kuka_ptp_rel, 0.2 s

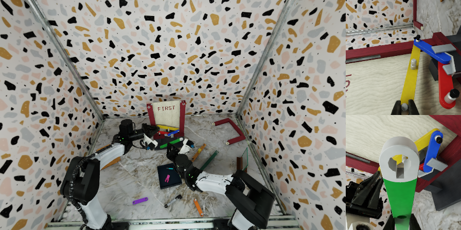R joints 48 96 42 45 25 68, 359 -5 184, 91 39 -15, 5 -45 -89, 16. L joints -13 107 67 22 50 108, 457 69 212, 43 -88 -19, -2 20 -98, 8. Camera -43 -27 865, 68 0 -73, -2 -100 -2

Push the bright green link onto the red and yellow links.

R: GRIP(1.5)
L: PTP_REL {A1 -0.12, A2 -0.26, A3 0.69, A4 -1.03, A5 -0.29, A6 0.70}
L: GRIP(0.0)
